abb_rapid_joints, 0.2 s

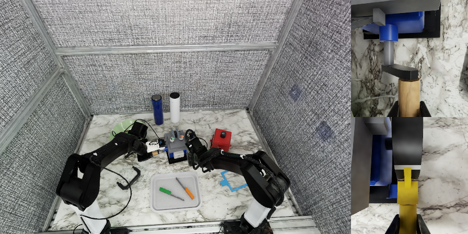R joints 35 98 52 -14 13 20, 345 -115 56, 55 9 -83, 18 -98 1, 17. L joints -22 102 70 -37 13 56, 355 118 88, 24 -34 -91, -96 -19 -18, 21. Camera -124 6 885, 68 -3 -73, -5 -100 -1
T_ROB_R: MoveAbsJ [34.6,97.8,52.2,-13.9,12.8,20.2], vmax, fine, tool0;
T_ROB_R: g_MoveTo 17.4;
T_ROB_L: MoveAbsJ [-22.1,101.8,70.0,-37.4,13.2,55.7], vmax, fine, tool0;
T_ROB_L: g_MoveTo 21.1;

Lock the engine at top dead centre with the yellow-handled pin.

T_ROB_R: MoveAbsJ [34.3,98.6,53.3,-13.8,13.1,19.9], vmax, fine, tool0;
T_ROB_R: g_MoveTo 0.0;
T_ROB_L: MoveAbsJ [-22.6,102.6,69.0,-42.2,13.2,56.2], vmax, fine, tool0;
T_ROB_L: g_MoveTo 0.0;
